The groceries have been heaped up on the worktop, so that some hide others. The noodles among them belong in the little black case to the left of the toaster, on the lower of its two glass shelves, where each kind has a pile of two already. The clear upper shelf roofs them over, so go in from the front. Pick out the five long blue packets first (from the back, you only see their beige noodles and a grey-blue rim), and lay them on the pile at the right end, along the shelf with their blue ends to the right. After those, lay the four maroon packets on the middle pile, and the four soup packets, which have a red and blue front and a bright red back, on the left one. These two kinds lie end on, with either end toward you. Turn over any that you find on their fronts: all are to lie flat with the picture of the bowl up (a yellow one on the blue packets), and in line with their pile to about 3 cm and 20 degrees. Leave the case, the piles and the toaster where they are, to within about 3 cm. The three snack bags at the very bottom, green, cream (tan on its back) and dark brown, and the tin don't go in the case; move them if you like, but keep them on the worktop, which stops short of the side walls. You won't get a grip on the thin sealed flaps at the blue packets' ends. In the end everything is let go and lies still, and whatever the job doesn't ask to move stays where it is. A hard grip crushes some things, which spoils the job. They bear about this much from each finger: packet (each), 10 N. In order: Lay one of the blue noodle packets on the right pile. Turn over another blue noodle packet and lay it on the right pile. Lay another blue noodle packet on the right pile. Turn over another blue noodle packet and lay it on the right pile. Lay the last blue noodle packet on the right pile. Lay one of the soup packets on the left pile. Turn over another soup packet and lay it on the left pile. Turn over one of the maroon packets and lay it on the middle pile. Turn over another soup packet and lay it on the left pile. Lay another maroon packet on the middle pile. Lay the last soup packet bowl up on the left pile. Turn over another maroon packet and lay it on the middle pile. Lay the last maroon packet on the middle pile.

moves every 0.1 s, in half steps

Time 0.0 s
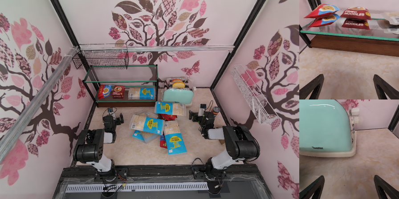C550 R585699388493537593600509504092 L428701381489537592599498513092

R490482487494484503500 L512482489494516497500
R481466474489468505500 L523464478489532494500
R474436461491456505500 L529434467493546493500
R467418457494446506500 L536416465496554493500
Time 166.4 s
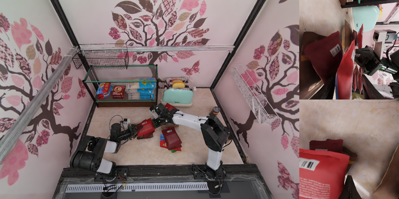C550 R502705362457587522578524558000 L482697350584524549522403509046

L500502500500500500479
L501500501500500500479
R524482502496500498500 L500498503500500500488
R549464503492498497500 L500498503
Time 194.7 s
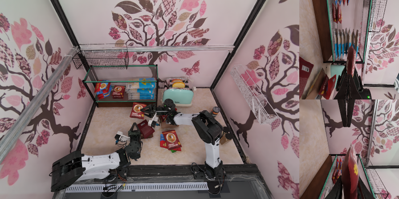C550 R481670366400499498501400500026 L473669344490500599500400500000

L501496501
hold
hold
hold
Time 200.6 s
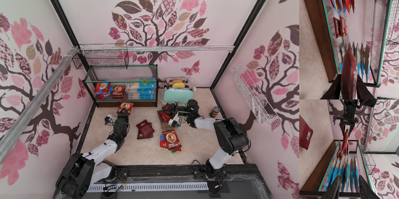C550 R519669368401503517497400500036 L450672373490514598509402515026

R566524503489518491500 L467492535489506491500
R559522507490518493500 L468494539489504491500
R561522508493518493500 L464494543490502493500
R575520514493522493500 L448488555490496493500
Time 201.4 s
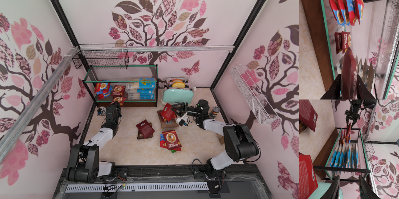C550 R533668372405506531493400499036 L436672387488525596504403526026

R509522495490502498500 L462482556494492494500
R509520495490502498500 L472480557494492494500
R507516496493502498500 L477480566494492494500
R506510497494502500500 L476480579493492496500
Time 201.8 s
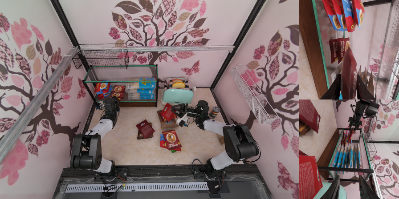C550 R534670371405508531492400502036 L430670399484530594502405530026

R504504499 L477484560496492496500
L482484548497492494500
L488484539497494494500
L488478542500494494500
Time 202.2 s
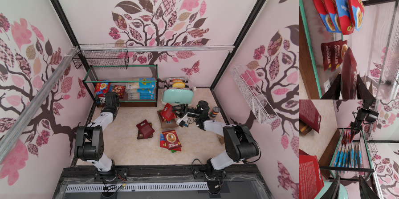C550 R534671371406508532492400503036 L429669408483532593500406533026

L488478537502494496500
L488482528502494496500
L490484524502494496500
L488484522502494496500
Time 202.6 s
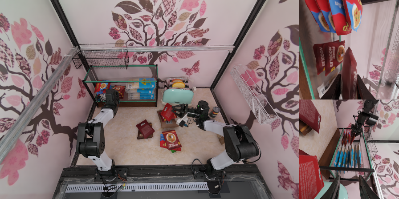C550 R534671371406508532492400503036 L429668412483533593499406533026

L488482522502494496500
L488482522502494496500
L487482521502494496500
L487484515503494497500
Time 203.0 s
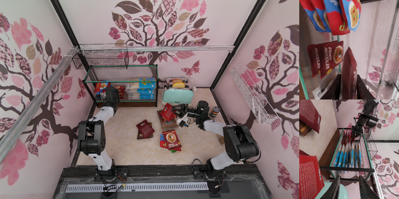C550 R534671371406508532492400504036 L429667415482533593499406533026

L489488508503494497500
L489488505503494497500
L489488505503494497500
L489488505503494497500
L489488505503494497500
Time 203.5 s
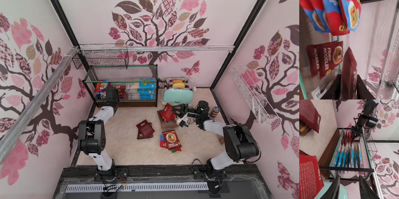C550 R534671371406508532493400503036 L428667416482533593498406533026

L490488504
L491490503
L494494500
hold
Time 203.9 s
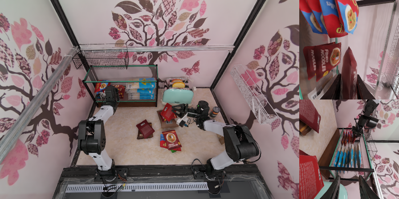C550 R534671371406508532493400503036 L427666416481532593497405532026

hold
hold
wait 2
L501514527
L500526550501498501500
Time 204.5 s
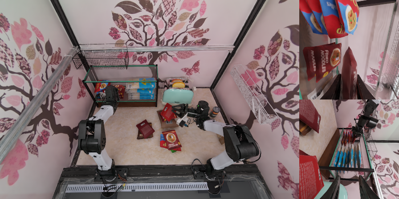C550 R534671371406508532493400503036 L427667418480532592497405532026

L501534562
L502532554504498502500
L503512538507498502500
L505496531510498502500
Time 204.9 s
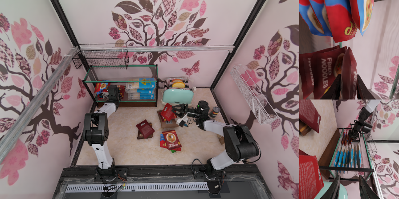C550 R534671371406508532493400503036 L426675425478535591497406535026

L506492530510500502500
L506496527507500502500
L507504524
L508508520
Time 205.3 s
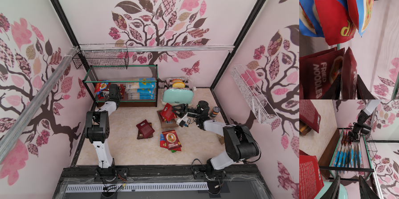C550 R534671371406508532493400503036 L426675429477533591497406534026

L508506517503502500500
L508508517
L510512516
L510510513
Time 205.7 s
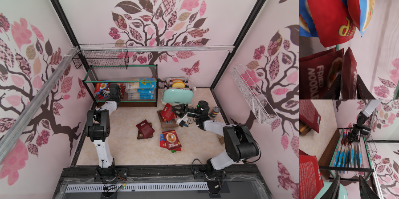C550 R534671371406508532493400503036 L425676431477533592497406533026

L511508509
L510508504
L510508504
L511506503
L510506504
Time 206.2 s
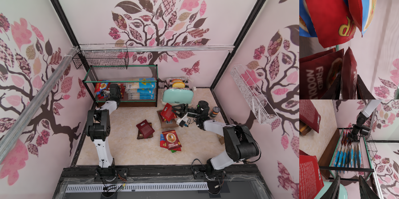C550 R534671371406508532493400503036 L425676432477532592497405532026

L508506503
L506506503
L503504500
L503504500
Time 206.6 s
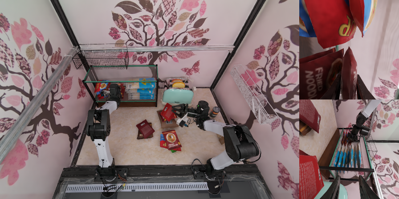C550 R534671371406508532493400503036 L425676432477532592497405532026

L504504499
L503504500
L503504500
L503504500
L504504499
L503502500
L501502499
hold
L501504499
R520524503497512494512 L501504499497502500515
R539546507495522489512 L501506499497502500515
R548556507495526486506 L501506499497500500509
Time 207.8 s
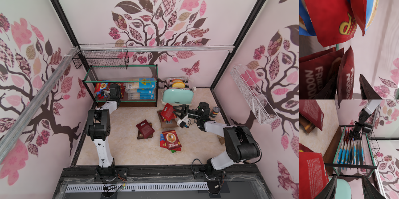C550 R538675371408511537490401506047 L426677432478532592497405532040

R547554505495524486500 L504498469500500500500
R544550502497520486500 L507490441503502500500
R544552500497520486500 L510480415506502500500
R533540499500514489500 L510470424
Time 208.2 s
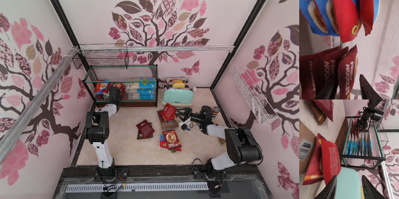C550 R545683371414518547485402510047 L427678425479532592497406533040

R528536498499512490500 L521476427504506499500
R530534496499510490500 L530480427504510499500
R536540494496512490500 L539488413504514499500
R526532495497508491500 L530478438507510499500
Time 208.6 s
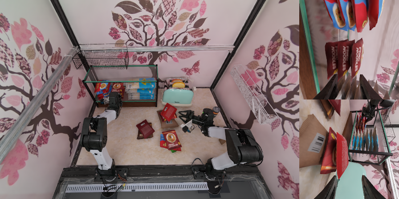C550 R550688371418523552482403514047 L431680413484535592498406535040

R513518496500504494500 L546476456507516499500
R501506499 L562482466506524497500
L580498459503530497500
L566496465501524499500
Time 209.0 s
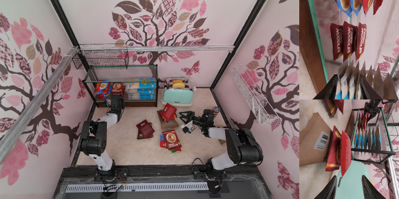C550 R551690371419524553480403514047 L441681408495536593500407536040

L567496472503526500500
L570496475503526500500
L580504471503530500500
L564500475503526500500
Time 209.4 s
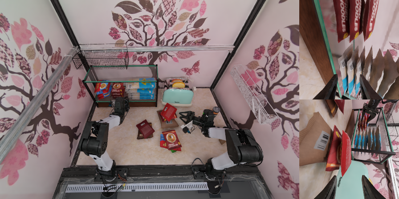C550 R551690371419524553480403513047 L453684405508537592503407537040

L568494479504526499500
L573490483506528500500
L588494482506532500500
L565496484504526499500
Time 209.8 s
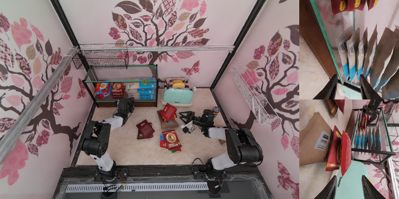C550 R551690371419524553480403513047 L465684403522536591507407535040

L564506483501526501500
L567516483499526501500
L583524479497532503500
L564516483497526503500
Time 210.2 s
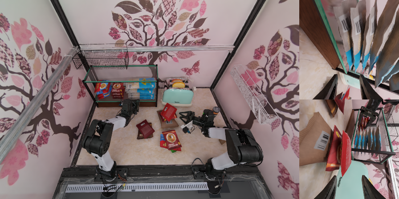C550 R551690371419524553480403513047 L476687401535538586512408536040

L564506486500526503500
L567500489501528501500
L581502486500530503500
L591508485497534503500
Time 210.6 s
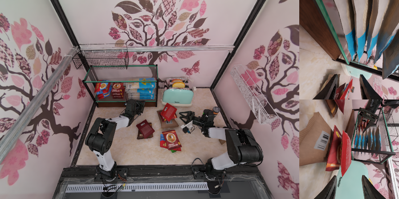C550 R551690371419524553480403513047 L485688399544539581516408535040

L592506486497536503500
L582504488498534504500
L581502489498534504500
L578502489497534506500
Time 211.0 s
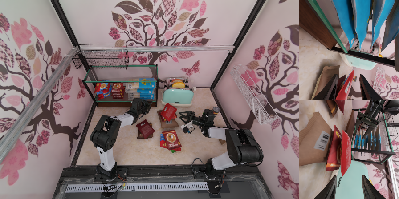C550 R551690371419524553480403513047 L501689398559539570523408532040

L572500492498530504500
L555502491498524504500
L543504490500520506500
L536504494500516506500
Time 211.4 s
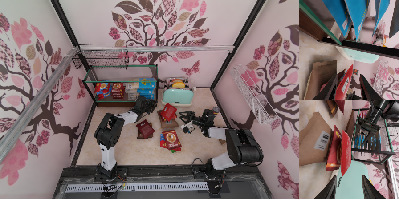C550 R551690371419524553480403513047 L510689398567540563528408529040

L531500498500514506500
L528498498501514504500
L523500498500512503500
L520502495500510503500
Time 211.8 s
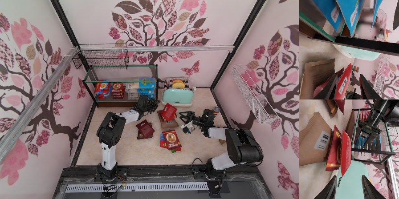C550 R551690371419524553480403513047 L514688399570540559530408527040

L520502495500510503500
L521500496501510504500
L517498498501508504500
L511500497500506503500
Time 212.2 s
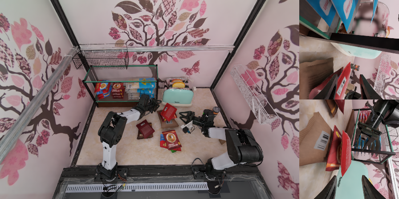C550 R551690371419524553480403513047 L517688399572540557531408525040

L504502496
L503504497
L503504497
hold
